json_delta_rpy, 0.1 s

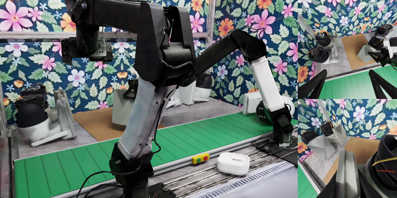R 418 103 156, 77 51 -38, 47 -86 -19, 39. L 334 294 315, 79 -22 -58, -27 -96 0, 96. Camera -436 544 411, 81 -51 -27, -53 -85 1

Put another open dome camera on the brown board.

{"right": {"position": {"x": 0.3, "y": -0.1, "z": -5.4}, "grip": 0.00}, "left": {"grip": 1.00}}
